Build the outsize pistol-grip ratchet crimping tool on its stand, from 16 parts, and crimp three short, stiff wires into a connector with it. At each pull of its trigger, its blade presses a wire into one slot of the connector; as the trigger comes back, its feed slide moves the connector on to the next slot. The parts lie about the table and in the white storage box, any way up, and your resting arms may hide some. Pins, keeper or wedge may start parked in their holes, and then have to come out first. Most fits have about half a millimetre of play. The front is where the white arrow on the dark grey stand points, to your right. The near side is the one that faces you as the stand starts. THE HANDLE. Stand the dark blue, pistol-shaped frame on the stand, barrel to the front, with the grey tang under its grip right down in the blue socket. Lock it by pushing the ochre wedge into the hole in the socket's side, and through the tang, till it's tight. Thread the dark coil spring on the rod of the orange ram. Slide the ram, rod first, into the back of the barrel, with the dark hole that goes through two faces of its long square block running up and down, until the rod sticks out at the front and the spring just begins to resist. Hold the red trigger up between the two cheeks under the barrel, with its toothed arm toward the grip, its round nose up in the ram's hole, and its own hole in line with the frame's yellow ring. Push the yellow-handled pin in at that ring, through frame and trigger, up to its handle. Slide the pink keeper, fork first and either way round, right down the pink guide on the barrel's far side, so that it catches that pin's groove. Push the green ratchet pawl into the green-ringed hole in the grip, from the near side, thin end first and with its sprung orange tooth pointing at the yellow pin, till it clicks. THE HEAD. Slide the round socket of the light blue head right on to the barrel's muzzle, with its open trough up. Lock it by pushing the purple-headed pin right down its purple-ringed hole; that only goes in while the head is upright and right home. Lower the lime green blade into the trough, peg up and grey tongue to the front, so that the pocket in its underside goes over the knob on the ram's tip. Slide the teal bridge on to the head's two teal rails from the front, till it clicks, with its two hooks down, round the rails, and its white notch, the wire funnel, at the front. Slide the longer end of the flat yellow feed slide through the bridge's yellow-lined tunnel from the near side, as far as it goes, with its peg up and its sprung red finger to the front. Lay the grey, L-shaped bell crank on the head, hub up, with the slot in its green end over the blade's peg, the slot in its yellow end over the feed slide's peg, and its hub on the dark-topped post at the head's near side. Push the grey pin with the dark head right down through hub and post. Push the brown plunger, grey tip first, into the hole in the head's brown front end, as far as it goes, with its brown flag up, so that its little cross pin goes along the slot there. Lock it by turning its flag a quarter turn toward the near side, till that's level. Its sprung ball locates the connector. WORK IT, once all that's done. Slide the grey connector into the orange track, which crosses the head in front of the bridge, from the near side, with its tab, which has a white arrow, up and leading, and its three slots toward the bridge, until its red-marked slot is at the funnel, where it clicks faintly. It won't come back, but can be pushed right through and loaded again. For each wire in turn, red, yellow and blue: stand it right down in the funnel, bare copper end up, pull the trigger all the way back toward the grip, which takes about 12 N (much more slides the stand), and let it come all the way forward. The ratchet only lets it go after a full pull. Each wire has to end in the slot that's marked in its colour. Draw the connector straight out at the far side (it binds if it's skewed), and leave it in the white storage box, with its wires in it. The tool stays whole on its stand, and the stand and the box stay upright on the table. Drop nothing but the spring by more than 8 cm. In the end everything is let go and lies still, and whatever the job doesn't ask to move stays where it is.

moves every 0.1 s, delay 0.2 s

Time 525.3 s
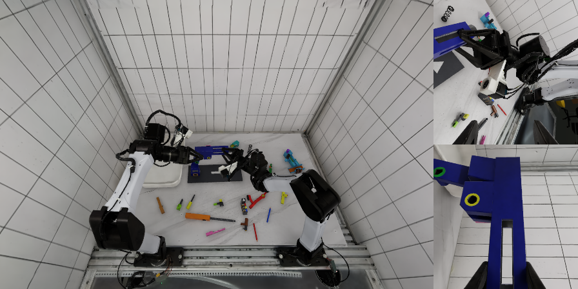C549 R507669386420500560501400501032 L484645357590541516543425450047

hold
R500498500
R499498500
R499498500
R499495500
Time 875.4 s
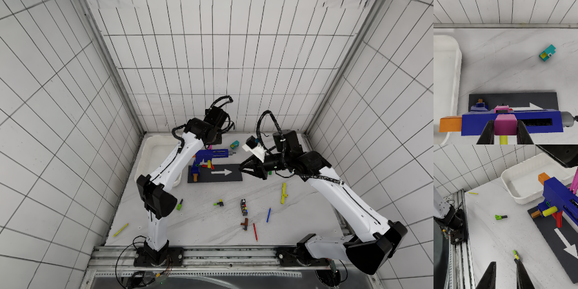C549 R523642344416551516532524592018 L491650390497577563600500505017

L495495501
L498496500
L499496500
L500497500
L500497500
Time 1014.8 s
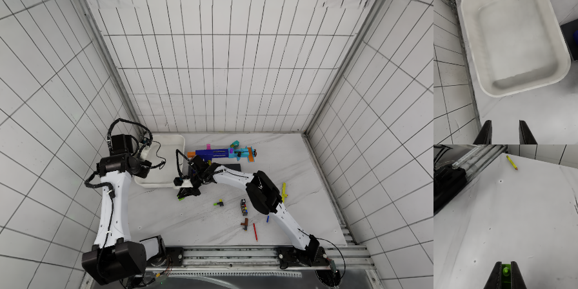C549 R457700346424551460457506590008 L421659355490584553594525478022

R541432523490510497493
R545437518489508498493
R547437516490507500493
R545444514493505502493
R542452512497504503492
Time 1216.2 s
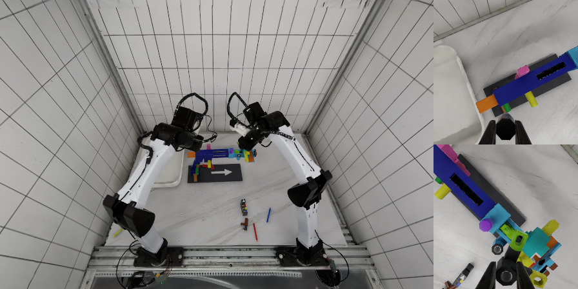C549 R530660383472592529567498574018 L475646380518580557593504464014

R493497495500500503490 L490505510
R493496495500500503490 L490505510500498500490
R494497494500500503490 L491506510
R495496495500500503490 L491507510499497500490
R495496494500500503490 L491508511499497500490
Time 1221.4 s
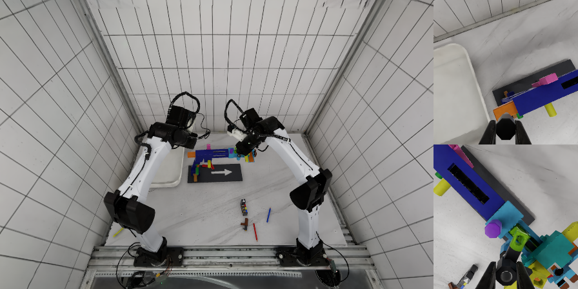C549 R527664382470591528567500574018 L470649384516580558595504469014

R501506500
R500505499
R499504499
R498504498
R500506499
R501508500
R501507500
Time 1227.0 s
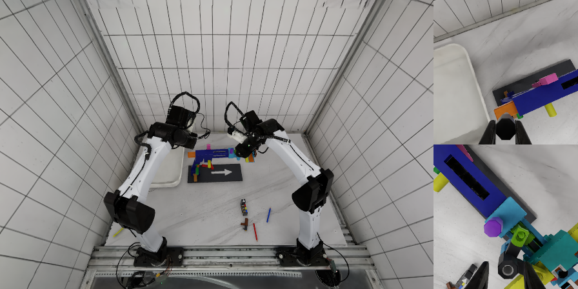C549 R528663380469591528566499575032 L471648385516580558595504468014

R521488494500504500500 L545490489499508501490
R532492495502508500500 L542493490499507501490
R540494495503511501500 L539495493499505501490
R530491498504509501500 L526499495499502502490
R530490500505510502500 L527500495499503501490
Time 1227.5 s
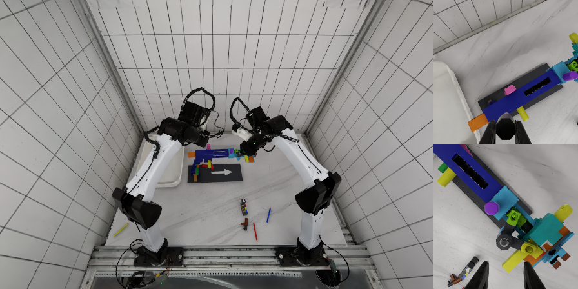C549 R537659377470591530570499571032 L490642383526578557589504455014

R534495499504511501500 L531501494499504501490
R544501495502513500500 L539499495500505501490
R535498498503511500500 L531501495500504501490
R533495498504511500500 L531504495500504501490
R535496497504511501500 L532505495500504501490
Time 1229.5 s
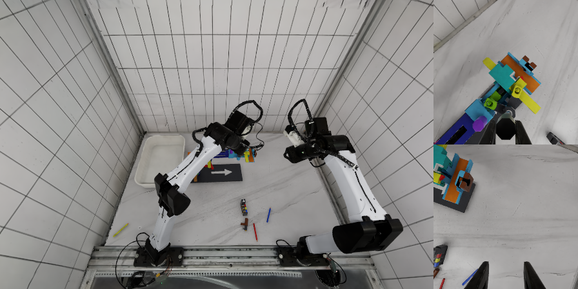C549 R580654369483585550593497537032 L528653380537579549575505435014

R511502497 L501490496504499497490
R508502498 L501489497503499497490
R505502499 L500488497503499497490
R502503499 L500487497503499497490
R502503499 L500487496503499497490
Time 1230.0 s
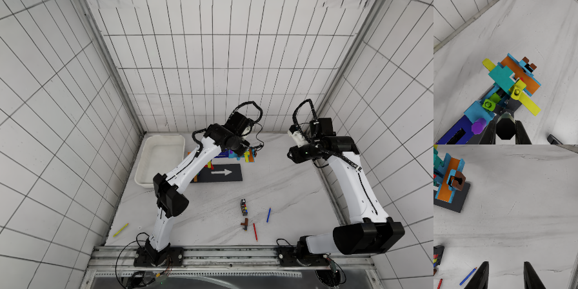C549 R583654369484585551594497535032 L528653381537578549575505435014

R503503499 L500487496503499497490
R502502499 L500489497503499498490
R502501499 L500492497
L501497499
L500502500
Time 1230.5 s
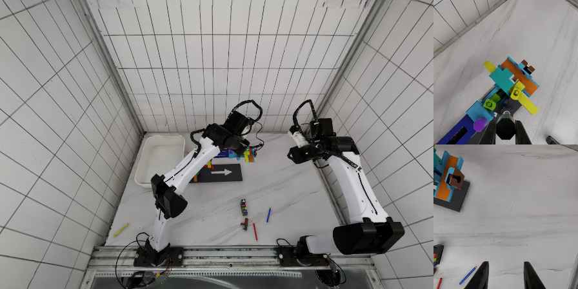C549 R583654369484585550594497535032 L528649380540576552576505435014

L499504501
L499504501
L500503500
hold
hold
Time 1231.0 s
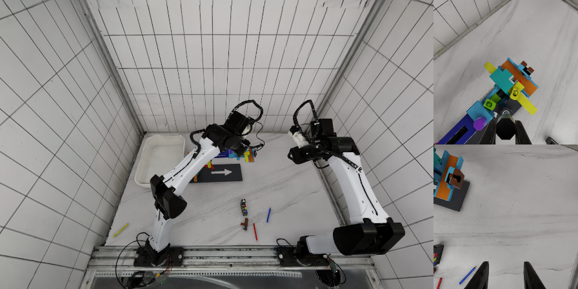C549 R583654368484585550594497535032 L528650380539576552576506435014

hold
L500503501
L500504502501500500490
L500507501
L499506500500499500490
L499498500
L499492500
L499492500
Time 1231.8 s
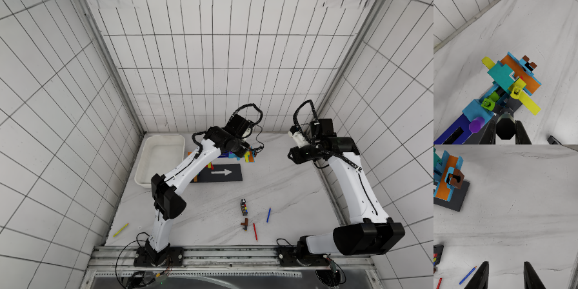C549 R583654368484585550594497535032 L528654380537578551576506436014

L499493499
L499493499
L499493499
L499494499
L499496500
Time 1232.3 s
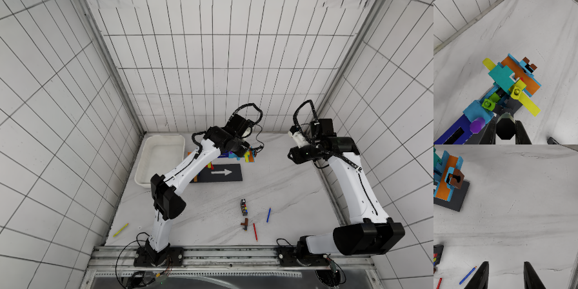C549 R583654368484585550594497535032 L528653380538577552577506436014

hold
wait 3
L500503500
L500504500
L500504500
hold
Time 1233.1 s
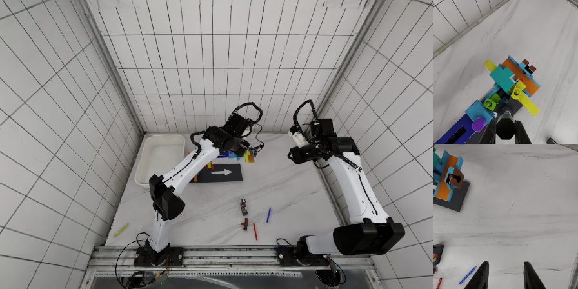C549 R583654368484585550594497535032 L527653380538576552577506436014

L501499500
hold
L500499501
L498500501
hold
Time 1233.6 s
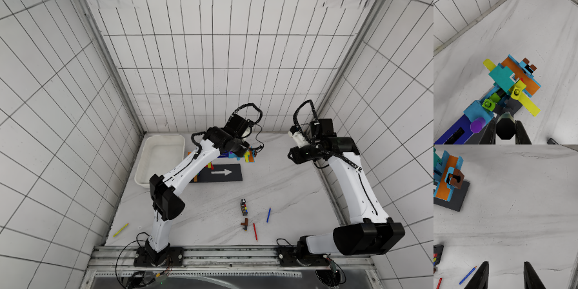C549 R583654368484585550594497535032 L528653380538576552577506436014

hold
L500501500
L501504500
L501504500
L501502500
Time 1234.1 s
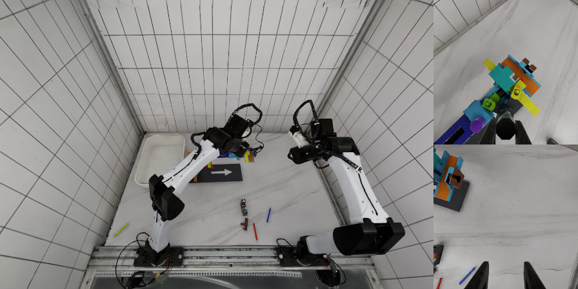C549 R583654368484585550594497535032 L527654380538576552577506436014

hold
hold
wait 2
L500503501
L501505503501501499490
L501510502
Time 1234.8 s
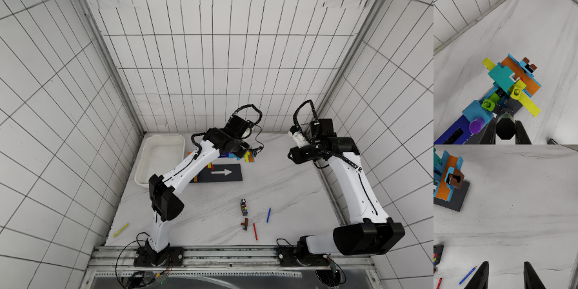C549 R583654368484585550594497535032 L528654380538576552577506436014

L500512501501501500490
L500508501
L501503502
L500502502
L500503502
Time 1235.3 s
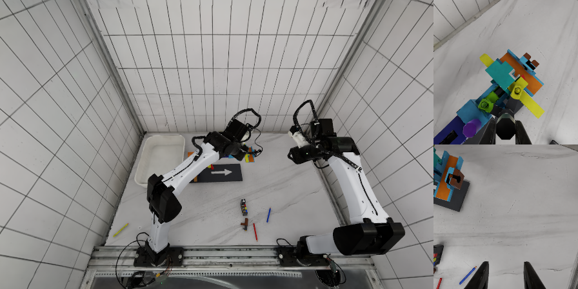C549 R583654368484585550594497535032 L527658380538576553577506436014

L500505502
L500506502
L500509502
L501512502
L501512503
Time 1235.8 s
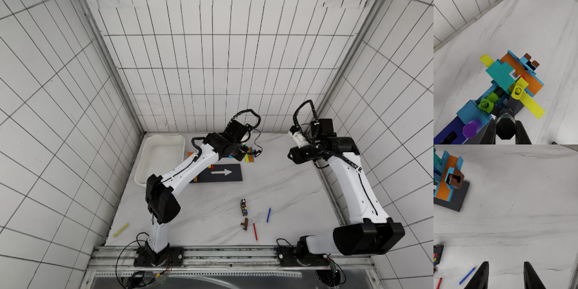C549 R583654368484585550594497535032 L527659380538575553577506436014

L501509503
L501506503
L500508502
L499508502
L500505502
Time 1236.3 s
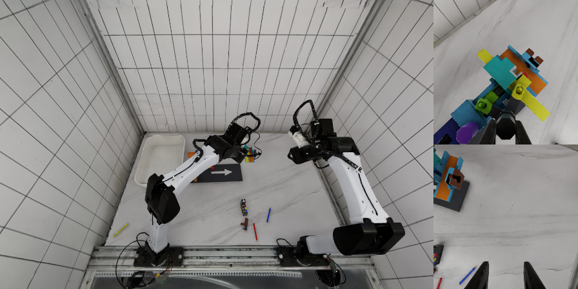C549 R583654368484585550594497535032 L527664380537576553577507436014

L500502502
L500502502
L500502502
L500502502
L500502502
L500502502
L500502501
L500502501
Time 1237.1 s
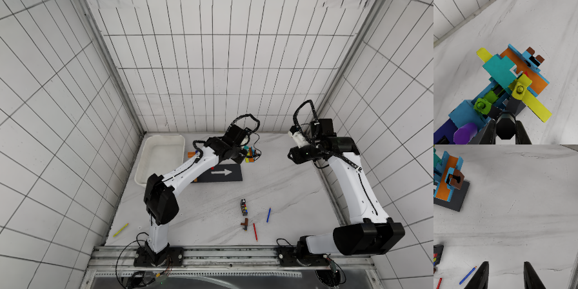C549 R583654368484585550594497535032 L527664380538576553577507436014

L500502501
L500502501
L500502501
L500502501
L500501500
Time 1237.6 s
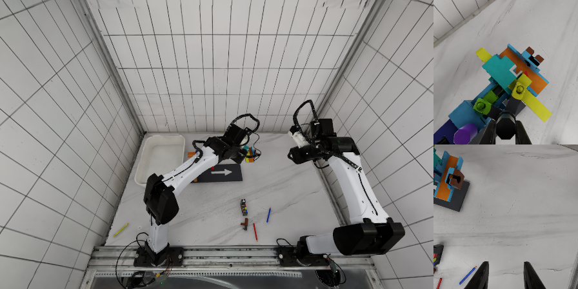C549 R583654368484585550594497535032 L527664380539575553576506436016

L501501500
L501501500500500500520
L501501500500500500520
L500501500500500500516
L499501498
L499502498
L499501497
L499501498
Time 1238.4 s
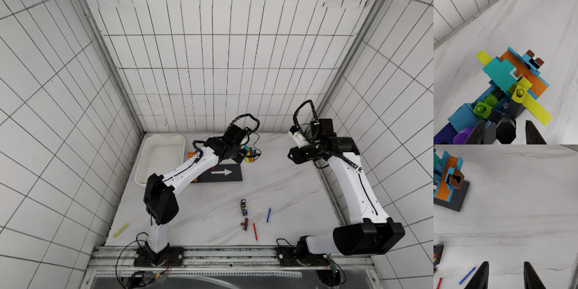C549 R583654368484585550594497535032 L528664380539575554576506436033

L499501498
L499501498
L499501498
L499501498
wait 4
R495503491500493498500 L496492493499500501500
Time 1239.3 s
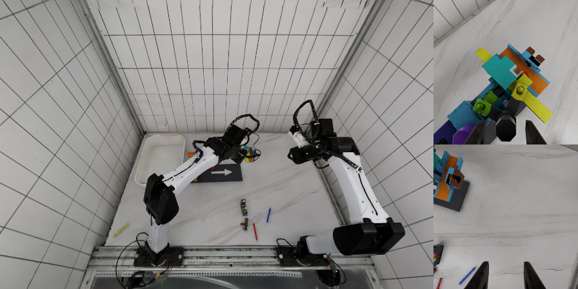C549 R583655368484585550594497535032 L527665380538576553576506436033

R489506482500484495500 L491487487
R485509474500477493500 L489477483
R482507470501473492500 L489466483502500498500
R479508468501471491500 L492470488503500498500
R479511467500471491500 L497479493502500498500
R480513468499471491500 L500489496
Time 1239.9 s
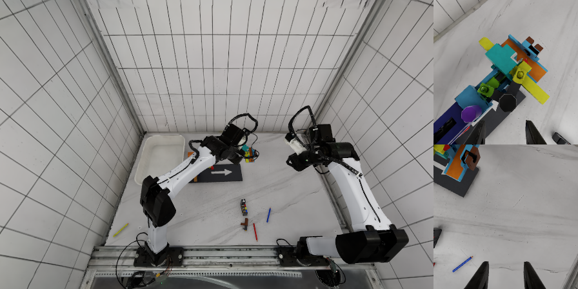C549 R580658361480586546583490555032 L523660376537577552576507436033

R482514469499471491500 L502494498
R482514471499472491500 L502494499
R482515471498472492500 L503494499
R482515472498473492500 L503495500
R483515473498473492500 L502497499
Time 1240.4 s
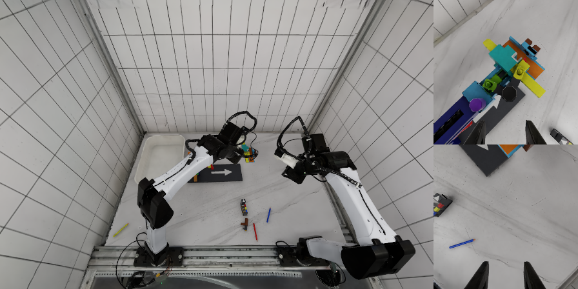C549 R573664351475589538558482580032 L523657375538576552576507436033

R483515473499473492500 L501498500
R485515473499474492500
R486516474499474491500
R486517475499474491500
R487518477499474490500
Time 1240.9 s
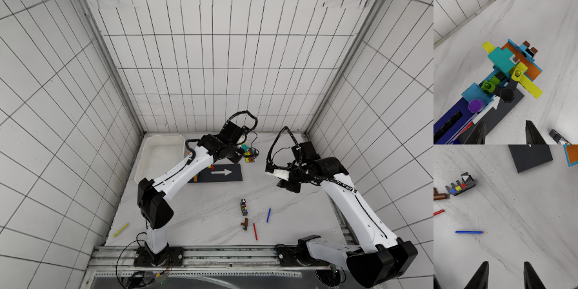C549 R566670342472592528527479594032 L523657375538576552576507435033

R488518478499475490500
R489518480500475490500
R489518481500475490500
R489519482500475490505
R488519484500475490505
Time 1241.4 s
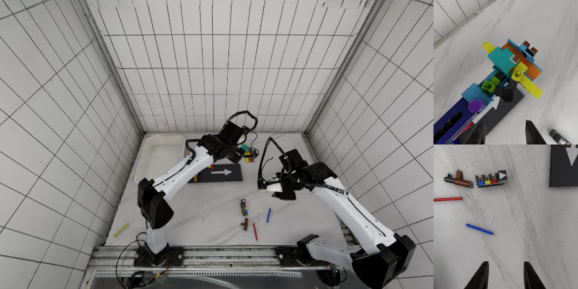C549 R559677334473595518492480598032 L523657375538576552576507435033

R489521486500475490500
R489523487500475489500
R489523487500475489500
R488523488500474489500
R489524489500474490500
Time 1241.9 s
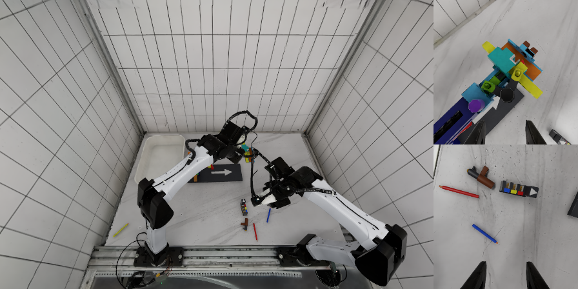C549 R552685328479597509456482588037 L523657375538576552576506435033

R489524489500474490500
R490524489500474490500
R489524490500474489500
R490525491500474489500
R490526491500474489500
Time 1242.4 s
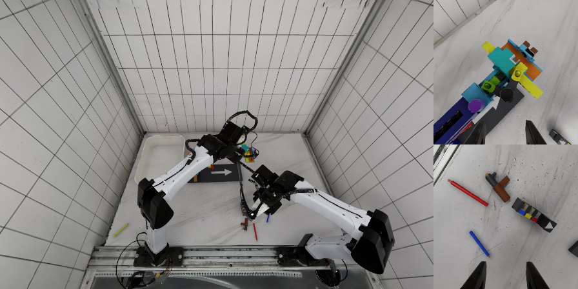C549 R546693325485599504431486571037 L523657375538576552576506435033

R491526492500474489500
R491526492500474489500
R492525493501475490500
R494523494501477490500
R496519495501481491500
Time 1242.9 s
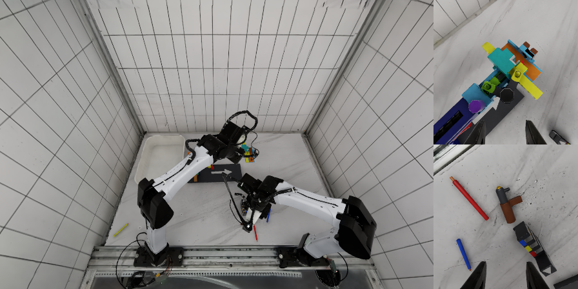C549 R539704322495600501410495543037 L523657375538576553576506435033

R500512497500487493500
R502510497500490493500
R503509497499491493500
R502510496499491493500
R502510496499492493500
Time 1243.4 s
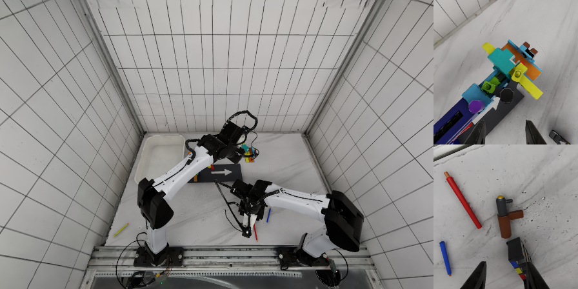C549 R537709321499600501404499529037 L523657375538576553576506435033

R501509496499492493500
R501509496499492493500
R502507496499494493500
R502503498500495495500
R503500498500497496500
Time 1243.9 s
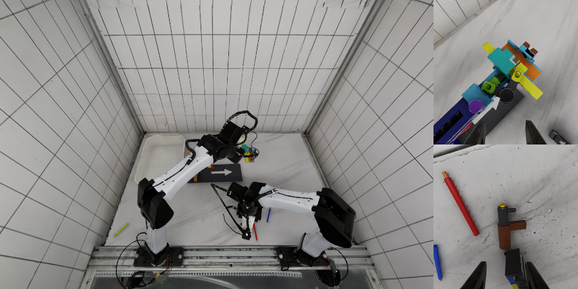C549 R536713320503600499403503522037 L523657375538576553576506435033

R503499499500498496500
R504499498500498496500
R504499498500498496500
R504499498499498496500
R504499497499499496500
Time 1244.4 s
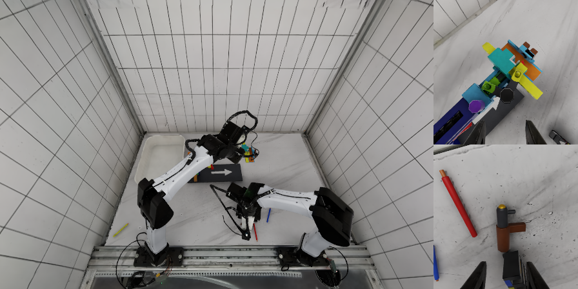C549 R536713321503600500402503520037 L523657375538576553576506435033

R504499498499500497500
R504500498
R502500499
hold
hold
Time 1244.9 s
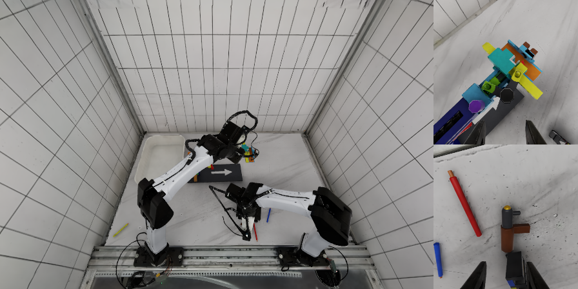C549 R537712320506600499402506519037 L523657375538576553576506435033

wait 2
R500508500499500496500
R500514500498500493500
R500518500498500491500
R501515499498500492500
R502511500499501496500
